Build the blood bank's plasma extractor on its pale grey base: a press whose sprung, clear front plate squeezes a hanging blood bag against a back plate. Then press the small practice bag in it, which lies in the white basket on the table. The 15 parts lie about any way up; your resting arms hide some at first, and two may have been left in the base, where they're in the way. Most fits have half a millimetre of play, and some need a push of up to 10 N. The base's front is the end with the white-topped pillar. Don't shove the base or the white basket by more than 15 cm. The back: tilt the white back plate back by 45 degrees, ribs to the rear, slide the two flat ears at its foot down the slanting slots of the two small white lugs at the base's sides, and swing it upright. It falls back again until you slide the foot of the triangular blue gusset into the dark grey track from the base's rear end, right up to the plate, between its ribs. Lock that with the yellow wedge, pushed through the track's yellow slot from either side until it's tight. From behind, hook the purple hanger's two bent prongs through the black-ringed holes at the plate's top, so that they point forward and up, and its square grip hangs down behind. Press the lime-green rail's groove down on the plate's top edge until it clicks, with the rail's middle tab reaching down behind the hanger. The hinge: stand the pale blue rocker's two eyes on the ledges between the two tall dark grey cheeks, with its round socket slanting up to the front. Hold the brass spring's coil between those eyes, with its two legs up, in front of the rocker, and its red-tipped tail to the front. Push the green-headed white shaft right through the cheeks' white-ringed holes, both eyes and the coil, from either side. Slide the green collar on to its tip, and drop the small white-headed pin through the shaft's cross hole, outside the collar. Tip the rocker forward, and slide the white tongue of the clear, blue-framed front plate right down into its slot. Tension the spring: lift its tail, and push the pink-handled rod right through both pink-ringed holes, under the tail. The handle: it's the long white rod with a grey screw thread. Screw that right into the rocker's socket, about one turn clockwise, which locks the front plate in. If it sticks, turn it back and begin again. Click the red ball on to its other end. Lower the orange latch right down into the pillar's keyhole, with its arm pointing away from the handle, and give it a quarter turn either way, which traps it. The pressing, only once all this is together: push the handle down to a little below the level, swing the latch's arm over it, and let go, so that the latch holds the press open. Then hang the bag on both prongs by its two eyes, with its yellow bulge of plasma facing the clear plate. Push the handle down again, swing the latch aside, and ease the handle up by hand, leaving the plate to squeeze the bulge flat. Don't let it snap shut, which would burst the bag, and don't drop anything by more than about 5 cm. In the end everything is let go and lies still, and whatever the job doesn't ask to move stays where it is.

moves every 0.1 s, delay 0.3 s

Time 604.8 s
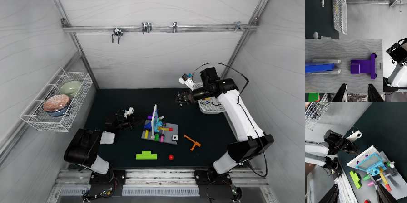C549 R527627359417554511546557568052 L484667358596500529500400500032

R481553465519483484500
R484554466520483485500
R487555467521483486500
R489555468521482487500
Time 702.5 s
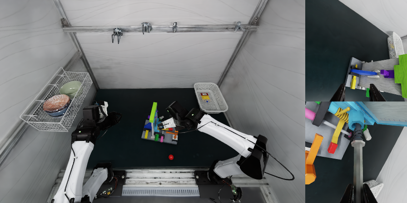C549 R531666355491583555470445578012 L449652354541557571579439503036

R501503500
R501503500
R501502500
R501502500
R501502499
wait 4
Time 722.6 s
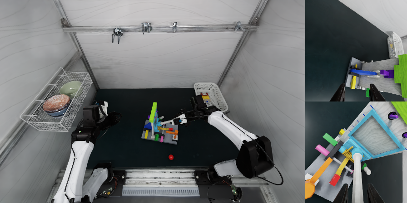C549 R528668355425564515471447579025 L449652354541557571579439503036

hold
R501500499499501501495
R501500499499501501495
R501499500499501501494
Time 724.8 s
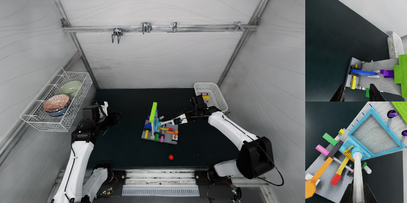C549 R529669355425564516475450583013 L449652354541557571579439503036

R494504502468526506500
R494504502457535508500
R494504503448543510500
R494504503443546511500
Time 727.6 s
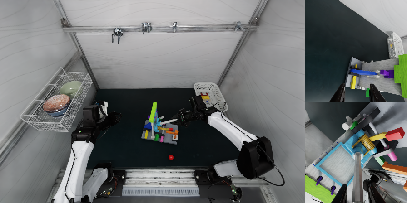C549 R527668354423562516534560428028 L449652354541557571579439503036

R515488498
R521482496
R524478496
R523476495
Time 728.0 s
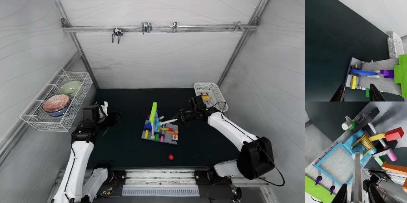C549 R528668354423562516534560428028 L449652354541557571579439503036

R523477492
R515484492499497499500
R507491492499497499500
R501495494499497500500
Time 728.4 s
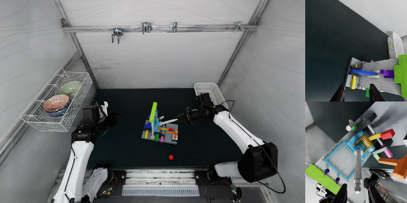C549 R535662354424562518532561428028 L449652354541557571579439503036

R501497497
R500496499
R500496499
R500496500
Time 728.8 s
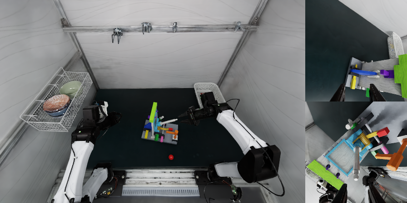C549 R538660352424562516534560427028 L449652354541557571579439503036

R500497501
hold
hold
hold
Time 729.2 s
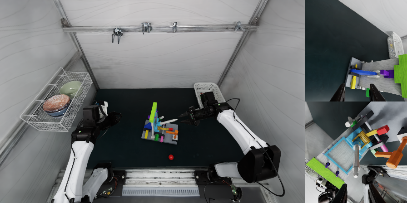C549 R538659352423562515534560428028 L449652354541557571579439503036

R500502501
R500502501
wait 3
R502494496503495496529
R505488491506490493529
R500486484512480488515
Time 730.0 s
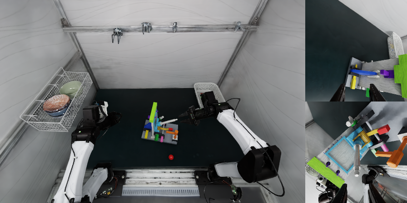C549 R538659352423562515535561428028 L449652354541557571579439503036

R495492477515473484500
R491504471515468480500
R490511468516465479500
R493515469516464479500
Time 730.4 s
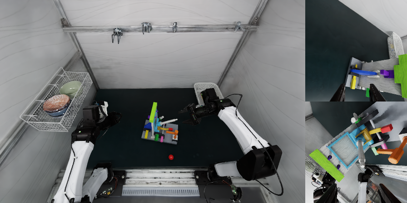C549 R538653351425564513545565438056 L449652354541557571579439503036

R495517471517464480500
R496518473518463480500
R497520473518463481500
R498521475518462482500
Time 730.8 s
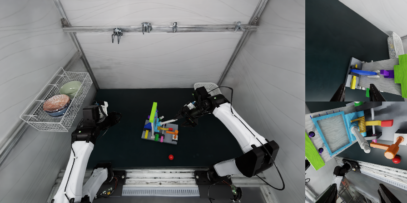C549 R533654343433574500569563465056 L449652354541557571579439503036

R499522477518462483500
R500523480518461484500
R501524481518461485500
R502526481517460485500
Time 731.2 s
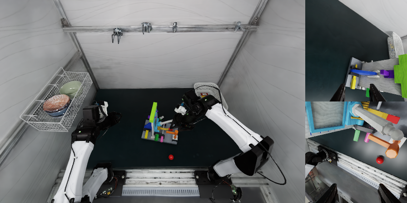C549 R528658334447584490584554505056 L449652354541557571579439503036

R503530481516460485500
R505534481515460484500
R506536482515460484500
R505537484515460486500
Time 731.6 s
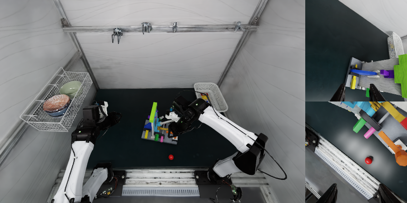C549 R525664327464592487577537551056 L449652354541557571579439503036

R505538485515459487500
R506540487515460487500
R506542488515460488500
R507541491513464489500
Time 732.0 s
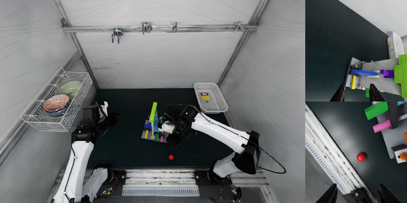C549 R524674319482597487553521582056 L449652354541557571579439503036

R507540494512469491500
R506534498510477493500
R505530500508484495500
R504519502506490496500
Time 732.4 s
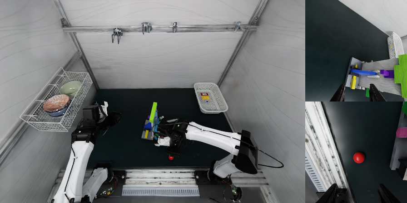C549 R525686314495600493518508598056 L449652354541557571579439503036

R504512503504495497500
R504506502503497497500
R506505500502498497500
R507505500502498496500
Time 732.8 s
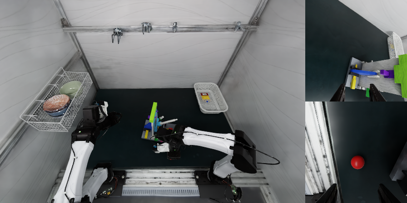C549 R525694313499600497503503600056 L449652354541557571579439503036

R508505499502499496500
R507505499501499496500
R505503499
R503502499
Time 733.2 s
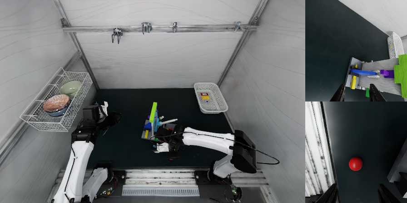C549 R525694314499600499501501600056 L449652354541557571579439503036

R503501499
R502500499
R502500499
hold
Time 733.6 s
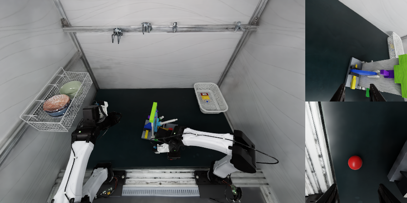C549 R526695314501600500501500600056 L449652354541557571579439503036

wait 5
R498513498
R497524498
R496531497
R493528500
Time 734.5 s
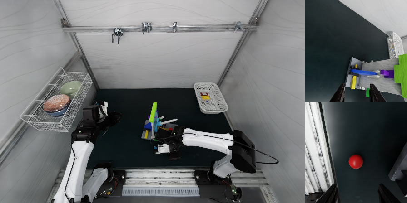C549 R527695313502600500500500600056 L449652354541557571579439503036

R489522502502501504500
R488517504502501505500
R489513504502501505500
R491511503501501504500
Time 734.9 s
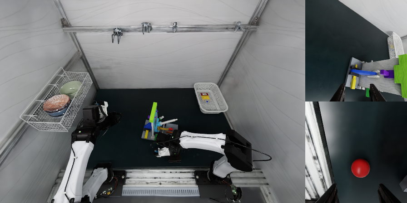C549 R529704311506600498499502600056 L449652354541557571579439503036

R492509503501501504500
R493510502501501503500
R494510502
R495510502
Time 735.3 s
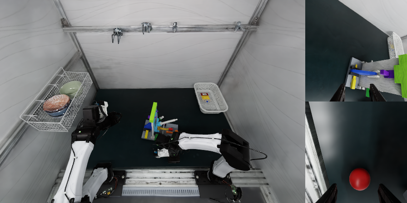C549 R528708312504600499499501600056 L449652354541557571579439503036

R495508502
R495505502
R494503502
R495502502
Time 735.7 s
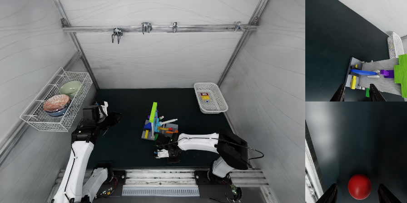C549 R527711312504600499499501600056 L449652354541557571579439503036

R496501501
R496501501
R496501501
R497501501
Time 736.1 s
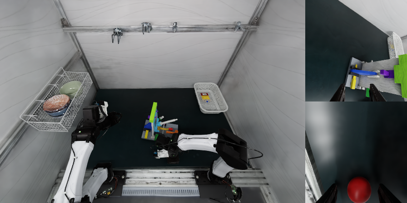C549 R527712312503600499499501600056 L449652354541557571579439503036

R498501500
hold
hold
hold
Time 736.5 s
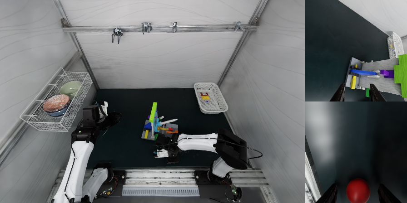C549 R526712312502600500499500600056 L449652354541557571579439503036

hold
R500502499
R501503499
R501503499
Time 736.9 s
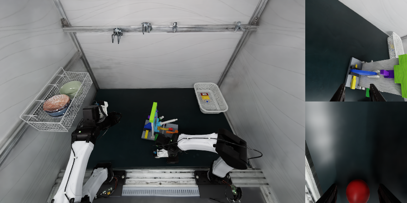C549 R526712312502600500500500600056 L449652354541557571579439503036

hold
hold
hold
hold
hold
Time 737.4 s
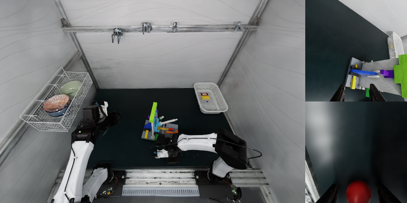C549 R527713312502600500500500600056 L449652354541557571579439503036

R500500500499500500460
R500500500499500500460
R500500500500500500463
R500500500500500500470
R500500500500500500470
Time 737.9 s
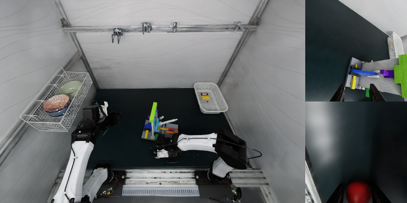C549 R526713312502600500500500600038 L449652354541557571579439503036

R500500500500500500470
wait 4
R500491500 L512496498502504495500
R500482500 L524492496503508491500
R498460504498503502490 L542486490504514484500
R494438510497507505490 L554482484503519479500
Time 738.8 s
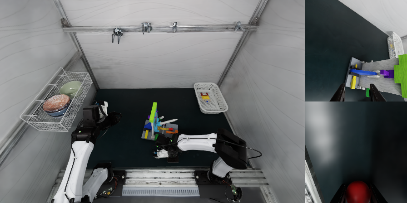C549 R526713312502600500500500600031 L449652354541557571579439503036

R492424519494515510490 L559479477502522476500
R498422524490522512490 L558477473501523474500
R507429524486526513490 L554477468499524475500
R512433521484528515490 L549477465497525476500
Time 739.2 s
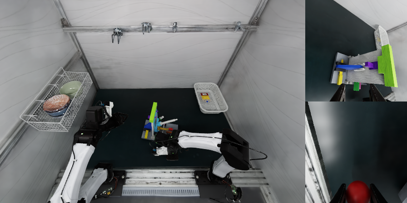C549 R524703314499600498504502600031 L461648350559548565569429490036

R514437520484528517490 L541479466497523480500
R513439520485528520490 L533482467496521483500
R513443521487528523490 L524486473497516487500
R513447522488528524490 L517489479497513490500
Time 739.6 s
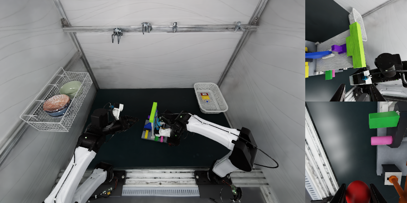C549 R524682326481598491531514594031 L478642340582533547547415477036

R515451523490527526490 L510493487498508493500
R515453526493527528490 L506497493499505496500
R515459527496526529490 L504499496499503498500
R515464528498525529490 L503500497
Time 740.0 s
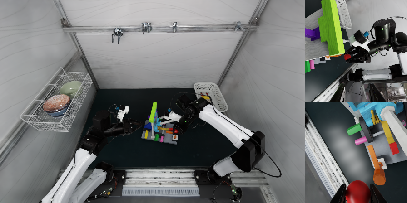C549 R531668337459590490555534577031 L485638332592523532532409473036

R511476525500521526490 L502500498
R508486524501518524490 L502500498
R498494518503511518490 L502501499
R492496515505507514490 L501501499
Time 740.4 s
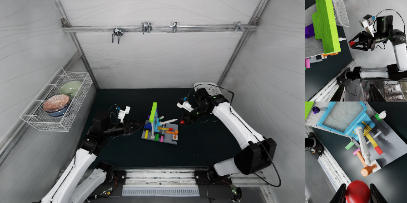C549 R539659346437577502565552555031 L485638331593522530530408473036

R491492511507503510490
R494488508507502507490
R496485506507501505490
R497485503506500504490
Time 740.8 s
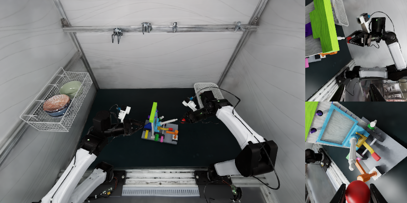C549 R541662350428569508565563544031 L486638331593521529529408473036

R497487502505500504490
R497487502505500504490
R498489501505500503490
R499493501503500502490
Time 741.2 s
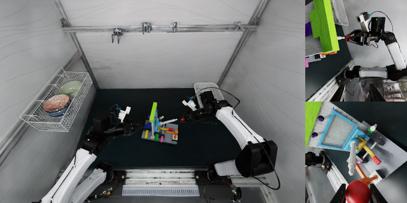C549 R540662352426566511563564544031 L486638331594521528529408473036

R499498501
hold
hold
hold
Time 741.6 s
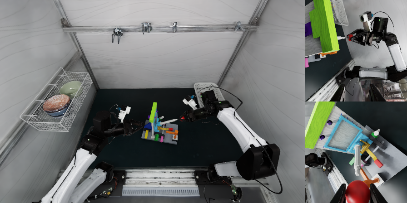C549 R539658352424563514561564546031 L486638331594521528529408473036

hold
R501502500
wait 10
R498502500500499498490
R495504500499499497490
R495505502499500497490
R494504502500500497490
R496503504501501497490
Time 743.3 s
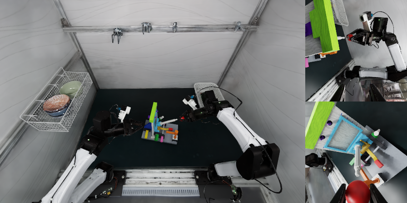C549 R539659352424563514561564546031 L486638331594521528529408473036

R497502505502501498490
R499501505502502498490
R500501505502502498490
R500501504502502498490
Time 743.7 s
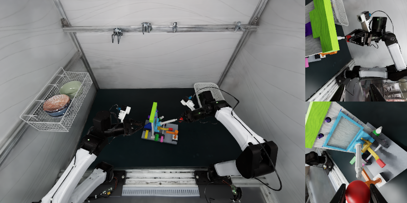C549 R537660351424564511561565546031 L486638331594521528529408473036

R500501504
R500501503
R500500503
R501500502
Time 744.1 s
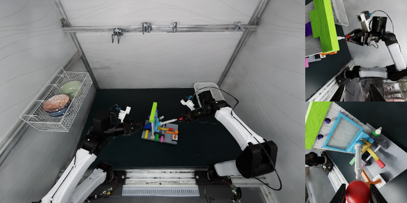C549 R537660352424565511562564546031 L486638331594521528529408473036

hold
hold
hold
hold
